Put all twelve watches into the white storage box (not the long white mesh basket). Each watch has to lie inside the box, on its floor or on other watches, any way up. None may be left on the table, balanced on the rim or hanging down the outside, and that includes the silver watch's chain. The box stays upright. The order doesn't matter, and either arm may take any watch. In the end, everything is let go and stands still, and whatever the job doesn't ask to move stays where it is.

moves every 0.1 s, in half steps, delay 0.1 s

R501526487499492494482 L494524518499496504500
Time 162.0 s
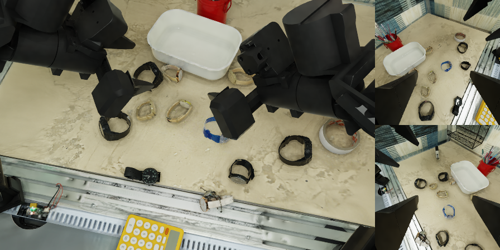C563 R516611325446563556574502568087 L481607334570566529540498408087

R502550475497482488482 L488548538499492506500
R505584458497462476500 L479580560497490515500
R506602447497448468505 L474596572494490520500
R507614443494438464500 L471606577491492525500
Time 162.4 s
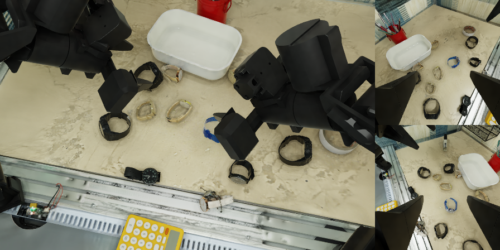C563 R517623319445571545560497580070 L477618343563571532545500411087

R509612442492432465500 L471608577487492526500
R509612442491430469500 L471606579485494524500
R509614442491428471500 L470606581485494524500
R503608442491432479500 L473602580486496520500
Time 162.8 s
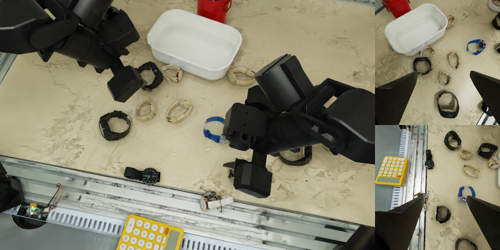C563 R520645307448585514516493599069 L471640358548583528550500413087

R501602442492436483500 L479594579487494515500
R497576451494454491500 L489568566492494508500
R495552462497470495500 L495546550495496505500
R496524482498486499500 L500518527
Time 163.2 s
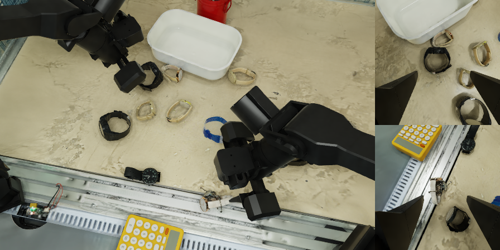C563 R520663297456589490477499597069 L468657372538590522553498415087

R499508494 L500504508
hold
hold
hold
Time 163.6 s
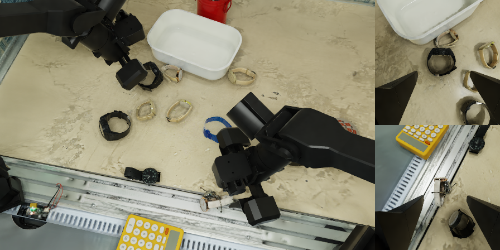C563 R520665295457589488473500596069 L468659375538590522554498416087

hold
L512524507
L523552517
L529568520
L527568520
L522552515
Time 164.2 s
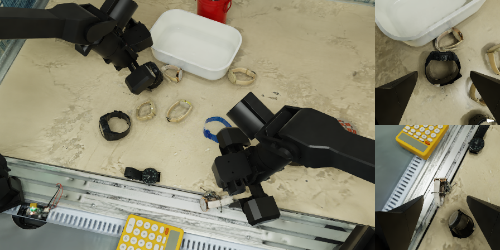C563 R520665295457589488473500596069 L472669377538590522553498415087

L517538512
L510518506
L502506501
hold
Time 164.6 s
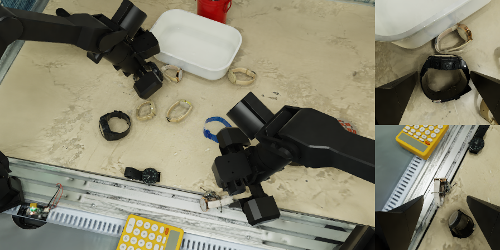C563 R520665295457589488473500596069 L474676379538590522553498415087

hold
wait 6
L500500500500500498460
L500498500500502498460
L500498500500500500460
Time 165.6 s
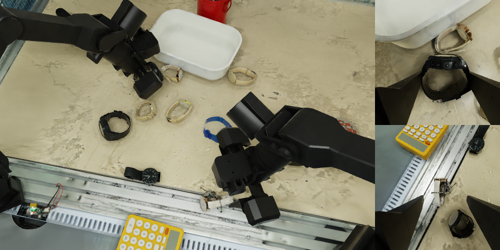C563 R520665295457589488473500596069 L474676379538590522553498415069

L500498502500500500460
L493474496500500500460
L484450491500498500460
L490416511502478500490
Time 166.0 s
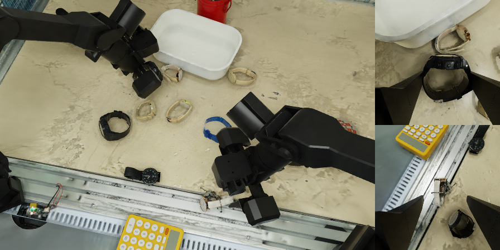C563 R520665295457589488473500596069 L473672378538590522554498416067

L499398529506462499490
L522404561509444496490
L542422585510436491490
L560448599511430487490
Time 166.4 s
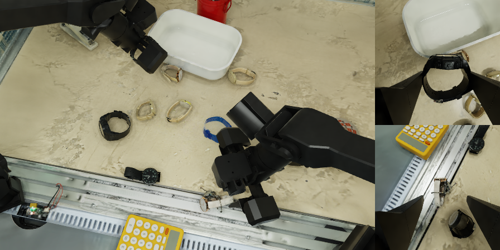C563 R520665295457589488473500596069 L474656384532589533571500429067

L565466604515430486490
L565490604515438486490
L564504598515446484490
L546516574510464489490
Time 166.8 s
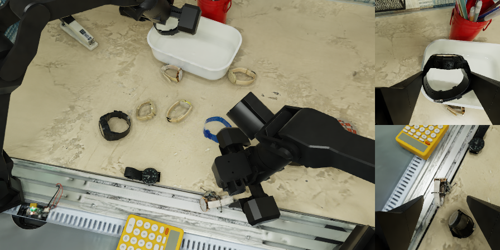C563 R520665295457589488473500596069 L489650406517581556596498473067

L530520550506478492490
L512514524503490497490
L504504507
hold
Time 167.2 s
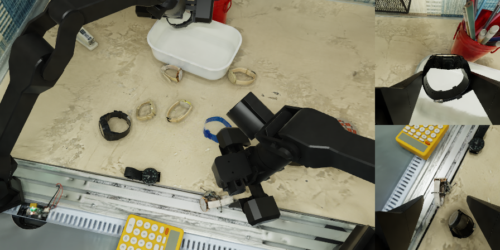C563 R520665295457589488473500596069 L494654415512578561599495487067

hold
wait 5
R489528496500506500500 L499528502497500503490
R478556493500512500500 L499556504495500505490
R473572490500508498500 L499570504495500505490
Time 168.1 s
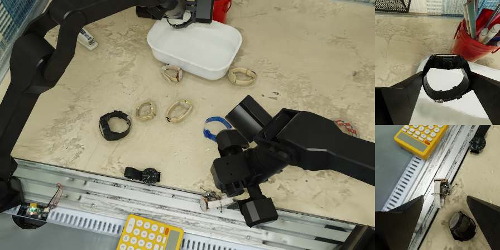C563 R519668295456589489475500597069 L494657415511579561599496488067

R470570493502498500500 L499572502493500506490
R476554493500494500500 L499552502
R483540496500496500500 L500536502
R491520498 L500518502
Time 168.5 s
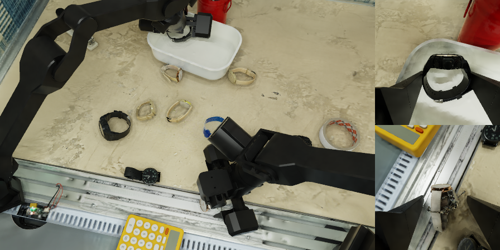C563 R513680293457590489475500597069 L493669415508581558599499488067

R498508499 L500506500
hold
hold
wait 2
R500500500500500500460 L500498500502500500518
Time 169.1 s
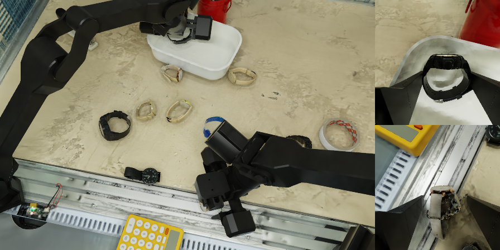C563 R512682293457589489475499597069 L493671415508581558599499488067

R500498500500500500460 L500498500502500500518
R500498500500500500460 L502498500500500500517
R500500500500500500467
R500498500500500500477 L500480490500502500500
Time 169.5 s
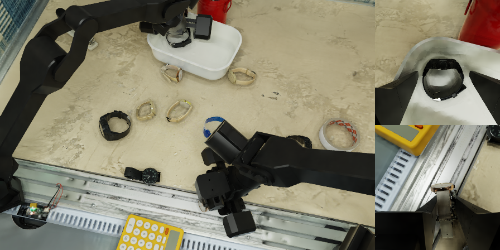C563 R513682293457590489475500597023 L493670415508581558599498488084

R500498500500500500479 L499462480
R510472518500508500480 L492450446498508500500
R521448536500516500480 L479448419496514501500
R517428582503536503490 L468464399494520501500
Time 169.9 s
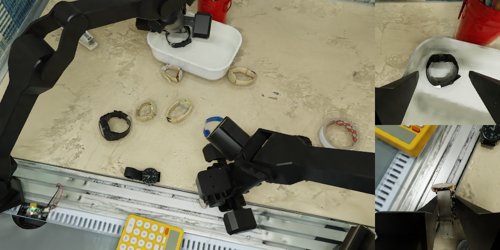C563 R514679295456590491478500598021 L492662408510581557599499484082

R514424612503552505490 L463474394493522504500
R505428636506560509490 L457488393491524504500
R502438639506560509490 L457494393491528504500
R498448640506558509490 L456502391491530504500
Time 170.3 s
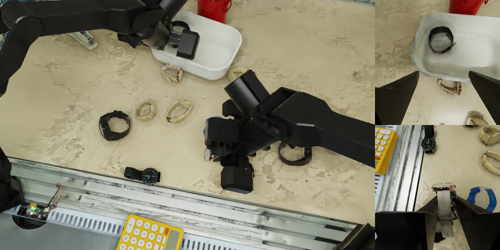C563 R516665317453588509513497599021 L484657388517584551595499469082

R494452643509558510490 L458506391491530504500
R493458645509556514490 L456512391491530504500
R493460645509554514490 L456516391491530504500
R493462647510552516490 L458520399493530504500
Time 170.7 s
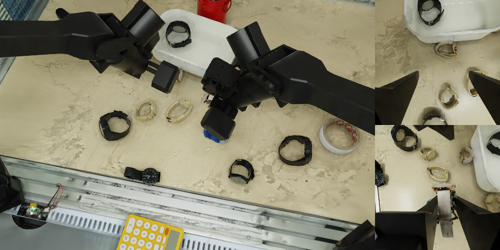C563 R514656346455583532551494586021 L475657366525588541587499450082

R491466646508548517490 L464522406495528503500
R489470646508544517490 L473522428496520501500
R491472646510542516490 L482520449496514501500
R492478643509536514490 L492512475498506500500
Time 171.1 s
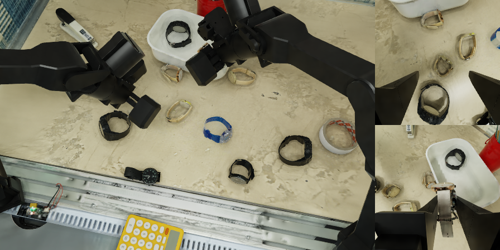C563 R512651376461576551576496564021 L469661350530590533577498436082

R494482641507532513490 L498504492
R497490612505524511490
R498496581504516507490
R499502539502506501490
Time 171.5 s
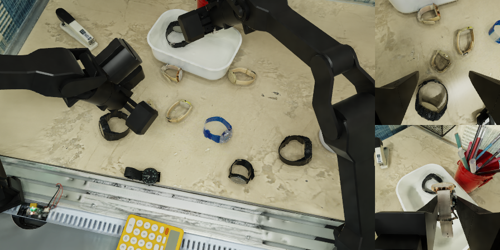C563 R510649402467571562588500547021 L468662348530590532576497435082

R499500513
hold
hold
hold
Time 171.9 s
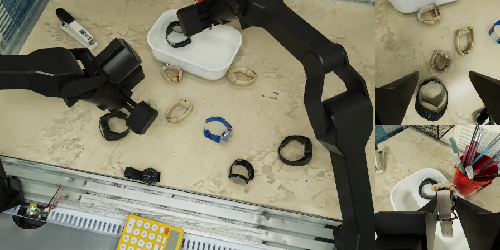C563 R510650405468571563589500546021 L468662348530590532576497435082

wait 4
R499528502496502499490 L507516504500494500491
R497554505493502497490 L513536513500486500491
R495578503491500496490 L517554519500484502500
R497588503488500494490 L517560521500486502500
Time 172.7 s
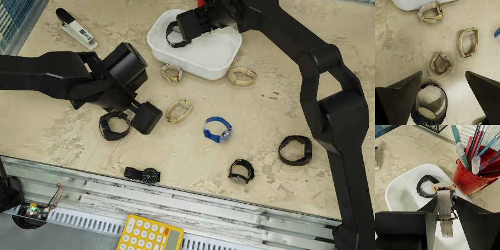C563 R510656405469573561589500546021 L470666349528590534579498439073

R496580501489500496490 L515554519500492500500
R498574500491500498490 L512544518
R498554500 L508532515500498500500
R498538500 L506524509
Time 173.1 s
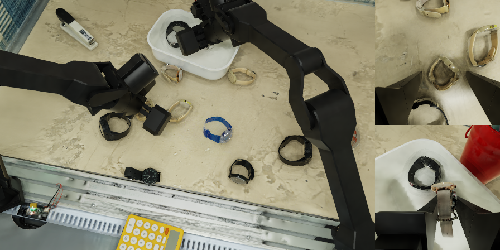C563 R510671405471577557589500546021 L473676353526590535582498443073

R500518500 L503512503
R498504500 L502504501
hold
hold
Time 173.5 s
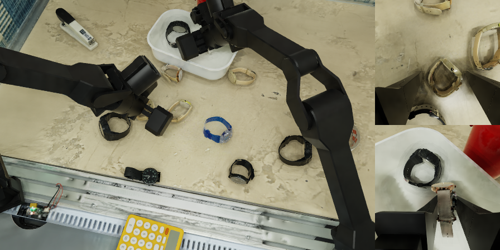C563 R510675405471577557589500546021 L473679354526590535583498444073

hold
hold
hold
hold
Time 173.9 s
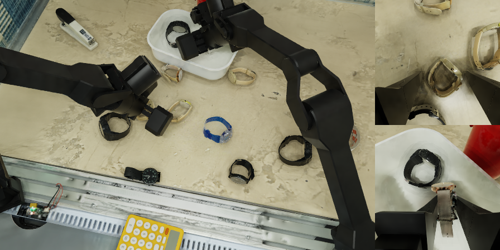C563 R510675405471577557589500546021 L473679354526590535583498444073

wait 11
R500500498500500500529 L500500500500500500460
R502500500500500500529 L500500500500500500460
R502500500500500498526 L500498500500500500460
R500496500500500500505 L500500500500500500460
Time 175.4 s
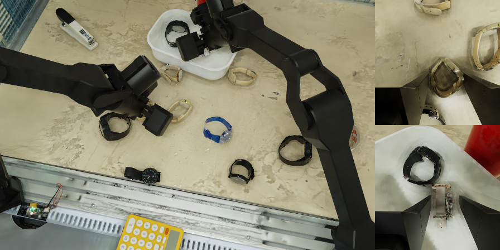C563 R510675405471577556589500546047 L473679354526590535583498444046

R509472486 L500500500500500500460
R517452467 L500498500500500500460
R538438436496506499500 L504480507
R557434409491512498500 L507462511500498500490
